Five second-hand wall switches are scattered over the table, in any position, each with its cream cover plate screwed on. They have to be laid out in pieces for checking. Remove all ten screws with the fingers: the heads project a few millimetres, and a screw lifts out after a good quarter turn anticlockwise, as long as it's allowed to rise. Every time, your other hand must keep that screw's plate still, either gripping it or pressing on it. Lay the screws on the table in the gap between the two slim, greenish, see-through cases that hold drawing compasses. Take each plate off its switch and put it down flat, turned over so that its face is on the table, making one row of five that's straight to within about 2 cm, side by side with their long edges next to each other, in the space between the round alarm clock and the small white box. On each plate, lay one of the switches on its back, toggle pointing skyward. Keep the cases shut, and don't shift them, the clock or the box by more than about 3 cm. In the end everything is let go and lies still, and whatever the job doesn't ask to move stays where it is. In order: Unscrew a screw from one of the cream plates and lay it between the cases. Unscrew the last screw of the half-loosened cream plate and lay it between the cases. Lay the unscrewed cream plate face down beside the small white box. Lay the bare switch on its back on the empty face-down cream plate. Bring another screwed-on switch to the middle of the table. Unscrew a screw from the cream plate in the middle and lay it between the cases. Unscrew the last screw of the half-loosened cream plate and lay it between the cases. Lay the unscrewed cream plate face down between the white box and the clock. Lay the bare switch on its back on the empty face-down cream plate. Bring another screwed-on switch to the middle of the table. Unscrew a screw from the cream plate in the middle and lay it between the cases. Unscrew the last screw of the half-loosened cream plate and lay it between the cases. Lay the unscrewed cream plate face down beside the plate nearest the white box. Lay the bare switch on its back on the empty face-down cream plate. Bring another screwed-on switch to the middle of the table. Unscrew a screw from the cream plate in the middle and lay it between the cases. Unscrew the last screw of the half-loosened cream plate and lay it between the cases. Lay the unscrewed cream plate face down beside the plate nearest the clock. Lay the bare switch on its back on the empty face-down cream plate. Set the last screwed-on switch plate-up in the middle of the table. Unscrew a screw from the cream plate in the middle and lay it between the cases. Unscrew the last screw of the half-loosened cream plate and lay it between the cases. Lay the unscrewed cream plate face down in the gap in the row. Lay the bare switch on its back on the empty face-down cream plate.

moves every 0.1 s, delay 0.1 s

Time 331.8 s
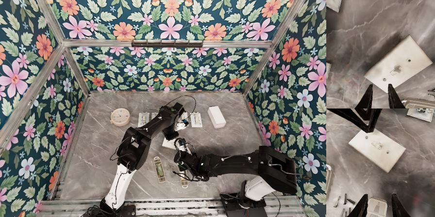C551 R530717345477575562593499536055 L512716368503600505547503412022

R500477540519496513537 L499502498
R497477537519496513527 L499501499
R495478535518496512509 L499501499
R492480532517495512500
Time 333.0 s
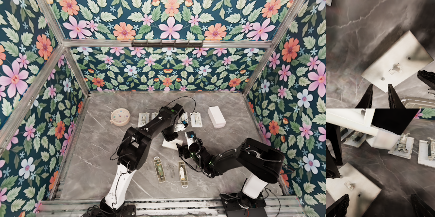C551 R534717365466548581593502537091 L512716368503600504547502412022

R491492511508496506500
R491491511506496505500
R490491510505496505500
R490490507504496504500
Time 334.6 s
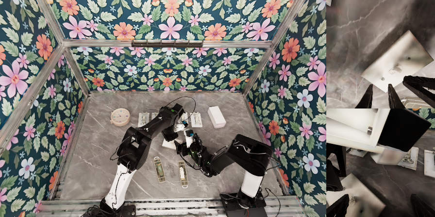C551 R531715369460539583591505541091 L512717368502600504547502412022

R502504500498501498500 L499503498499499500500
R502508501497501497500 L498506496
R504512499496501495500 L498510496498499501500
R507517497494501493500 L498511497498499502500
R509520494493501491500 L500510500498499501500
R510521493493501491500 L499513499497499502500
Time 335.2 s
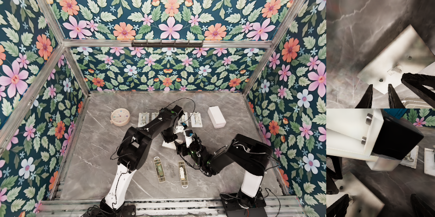C551 R532717369462542582591503541091 L511719366501600502547501412022

R510521493493501491500 L499514499497499502500
R511521493493501491500 L499512499498499502500
R509517494494501492500 L500507500
R508515494495501493500 L500507500
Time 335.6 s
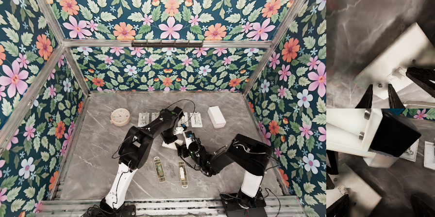C551 R533720368464547581591501540091 L510722366500600500547500412022

R509515494495501493500 L500507500
R509515494495501493500 L501507500
R509515494495501493500 L501507500
R509515494495501493500 L500507500
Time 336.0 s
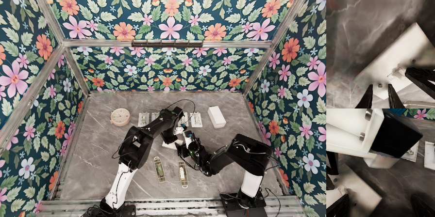C551 R533721368464547581591500540091 L510722366499600500547500412022

R509515493495501493500 L500507500
R510515494495501494500 L500507500
R509514494496501494500 L500507500
R509513495496501494500 L500507500
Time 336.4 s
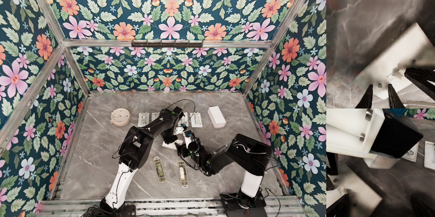C551 R533721368464547581592501540091 L510722366499600499547500412022

R508512494496500494500 L500507500499499500485
R509512495496501494500 L500507500499499500485
R509512495497500494500 L500507499498499501487
R508512494497500494500 L499506499498500501495
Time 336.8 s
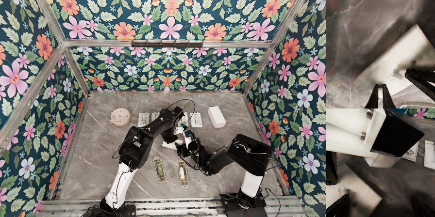C551 R533721368465548580592501540091 L511722366500600500547500412005

R508512495497500494500 L499504499499500500500
R508512494497500494500 L500501500
R509512495497500494500 L500501500501478500500
R509512495497500494500 L500501500501455500496
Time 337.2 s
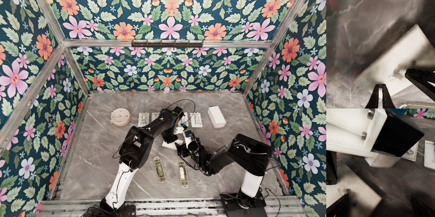C551 R533721368465548580592501540091 L511722366499600499550500414005

R509512495497500494500 L500500500501437500496
R508512495497500494500 L499500500501427500496
R508512494497500494500 L499500500501422499496
R508512494497500494500 L499499501501420499496
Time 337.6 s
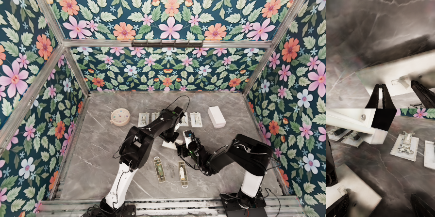C551 R533721368465548580592501540091 L511722366499600499591500460005

R508512495497500494500 L499499501501419500496
R509512495497500495500 L498499501501418500496
R508512495497500495500 L498498501500418500496
R508512495497500495500 L498498501500418500496
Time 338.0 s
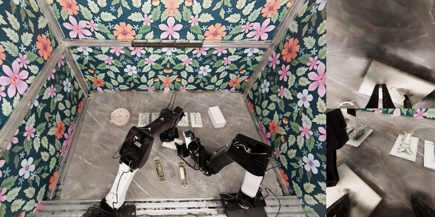C551 R533721368465548580592501540091 L511721366500600499597500525005

R507512494497500495500 L497498501500440500496
R508512494497500495500 L497499500500462500496
R508512494497500495500 L497495500500480501496
R508512495497500495500 L497491500500489501496
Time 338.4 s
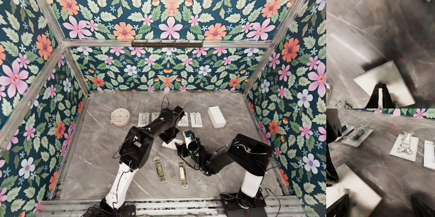C551 R533721368465548580592501540091 L512721366500600500569500572005

R508512495497500495500 L497486500500494501496
R508512495497500495500 L497480501500497501496
R508512494497500495500 L497477501
R507512494497500495500 L497476501
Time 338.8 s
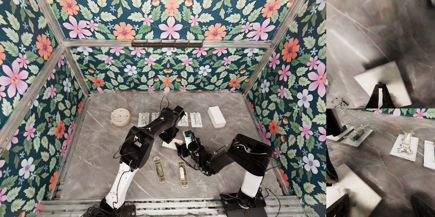C551 R533721368465548580592501539091 L512720366500600499565501576005

R507512494497500495500 L497480501
R508512495497500495500 L497483501
R506507497499500497500 L497485501
R503502498500500499500 L497486501
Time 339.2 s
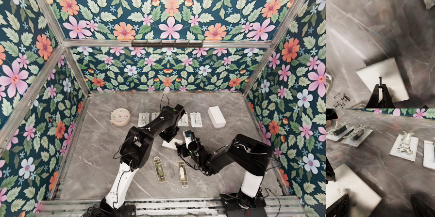C551 R533721368465548581592501539091 L512718366499600498564502576005

R501499499501500500500 L497487501
R500497500502500502500 L497487501
R500495501503500502500 L497488501
R499493502503500503500 L497490500
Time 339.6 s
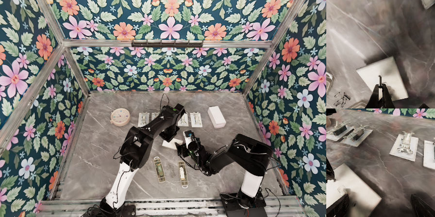C551 R533721368465548581592501539091 L512717366499600499564502576005

R498490503504500504500 L498491499
R496488504505500505500 L499492500
R496487503505500506500 L499492501
R496488503505500506500 L500493502
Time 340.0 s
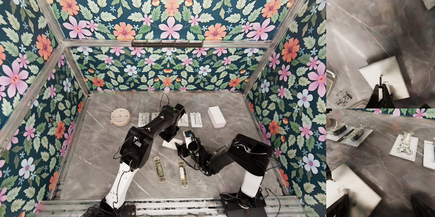C551 R533721368465548581592501539091 L511716366498600498564503577005

R496488504505500505500 L501493502
R495488504505500505500 L501495501
R495488504505500505500 L501498501
R495488504505500505500
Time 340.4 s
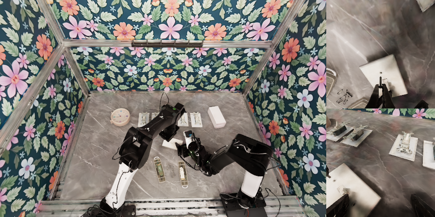C551 R533721368465548581592501539091 L511715366499600499564501577005

R495488504505500505500
R495488504504500505500
R495488504504500505500
R495489504503500505500
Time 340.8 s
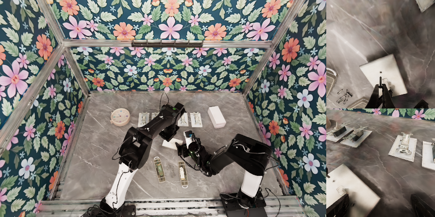C551 R533720368465546582592501539091 L511714366499600499564501577005

R496490503503499504500
R497493502502499503500
R498496501
R498498500
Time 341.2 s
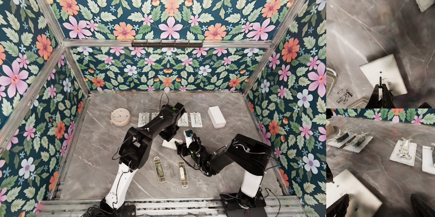C551 R532718369463542583592503539091 L511714366499600499564501577005

hold
R499501498
R499501499
hold
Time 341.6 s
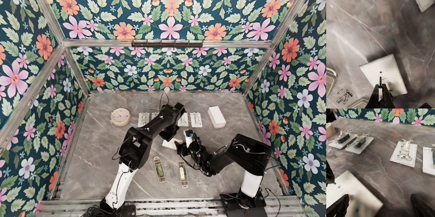C551 R532718369463542583592503540091 L511714366499600499564501577005

hold
hold
hold
hold
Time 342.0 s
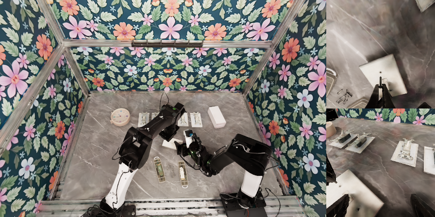C551 R532718369462542582591503540091 L511714366499600500564501577005

R500495500499500499500 L499495495503506501496
R500491500499499499500 L498489489506512503496
R499488500497494496500 L492483477508515505496
R498486500495490494500 L489476468509518505496
R497489500494488493500 L489476470509516503496
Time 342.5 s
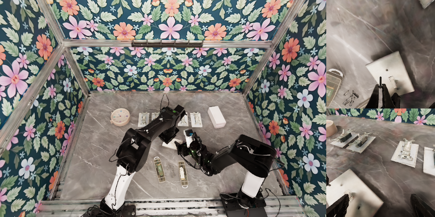C551 R532716368461544581591502542091 L510713361496600503570501571005

R494493497493486491500 L486485471509516503496
R493497495492485490500 L484495470509515504496
R494498494492485490500 L483502467508515505496
R493496494492484490500 L493501465509516504496
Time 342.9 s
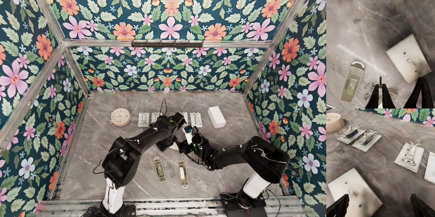C551 R532713369455551573585499553091 L505708350494599511580498560005

R492496493491484490500 L502499465510516504496
R491496492492484490500 L507499466510515504496
R492497491492484490496 L512503467509515504496
R493498490491484490500 L514507468509514504496
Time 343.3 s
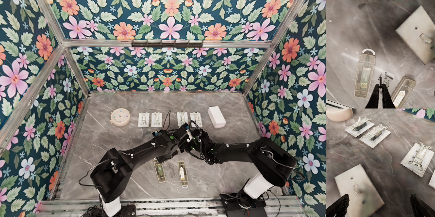C551 R530712368451560563577496564091 L506707336493598520589497545005

R493498491491484491500 L514508470509512504496
R492496490491483490500 L512518476510512504496
R492497489491482490500 L509525483510512504496
R494499489492485491500 L504524491509510504496
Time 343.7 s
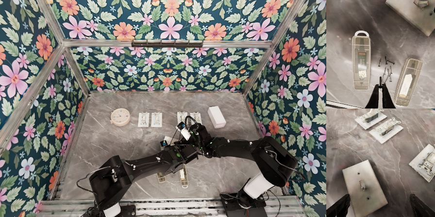C551 R527710367448569549564494576088 L511712324493595529596498528005

R495504488491484490500 L503524498510511503496
R495509487489483488500 L502524502510512504496
R496509489490485490500 L499522503508511504496
R497511489489484489500 L500519503506508504496
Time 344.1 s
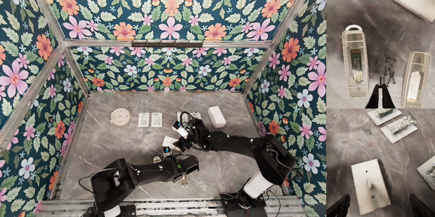C551 R525710366447575539554494584088 L512718323494593536598498520005

R499514487488482488500 L500518504504505503496
R499515489488482488500 L498516502502504503496
R501515488489483489500 L496513500501503504496
R503514487490486491500 L495509500501503504496
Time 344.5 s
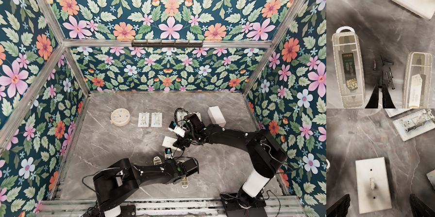C551 R523712366450583526540496592088 L514721324496592539599497517005

R504513488492490494500 L495508499501502504496
R503512490494494496500 L494509499500502504496
R502511492496497498500 L494509499500502504496
R501508494496498499500 L494508498500502504496
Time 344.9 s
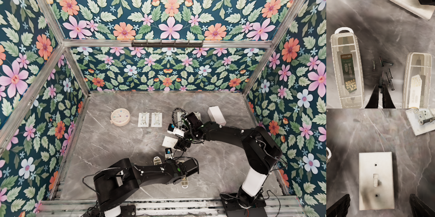C551 R524715364453586518532498595088 L513721324496592540599497516005

R501507494496498499500 L496505499
R501506494496499499500 L498501500
R501506494496499499500
R501505494496499499500
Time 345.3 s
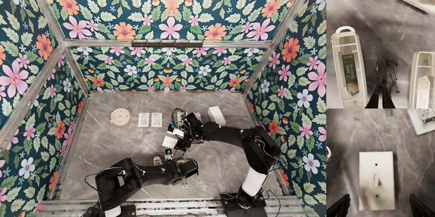C551 R524716364453587517531498595088 L512723324494591540599500514005

R501505494496499499500
R501505495497499499500
R501503496
R501501498
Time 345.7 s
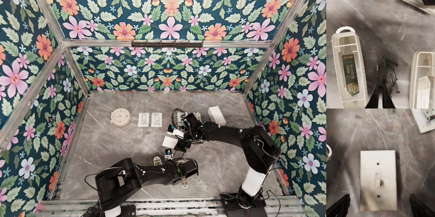C551 R524717363453587515530500595088 L512723324494591540599500514005

hold
hold
hold
hold
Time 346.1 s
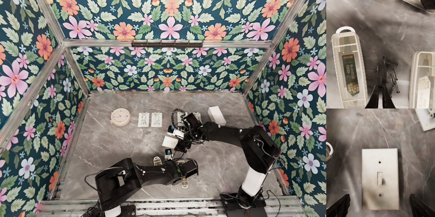C551 R524718363454587514530501595088 L512723324494591540599500514005

hold
R498505502 L500499500500500500514
R497510504 L500498499500500500505
R496516504 L500498499500500500509
R496519505 L500497500
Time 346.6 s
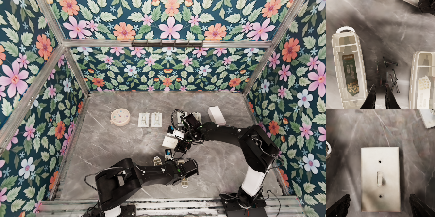C551 R524720363454588513530502595088 L512723324494591540599500514012

R497517503 L500488500499500499500
R499515501502499501500 L500479500498500497500
R501510499 L502467500494499490500
R501504500 L507456501491499482500
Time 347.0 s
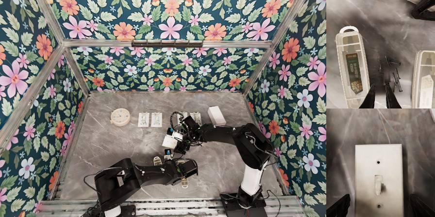C551 R524725363454588512530502595088 L511721323493592539599501514015

R501502500 L508452502487499476500
L509454500485500474500
L510457497483502474540
R501501499 L512457496483503474540
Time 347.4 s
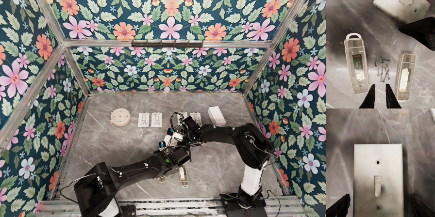C551 R524725363454588513529501596088 L511708326511594531597482519025

R501501498 L514455495483504473540
L515453495483504472537
R500499500501500501486 L515451495483504471527
R499498501501500501486 L515450495484504471509
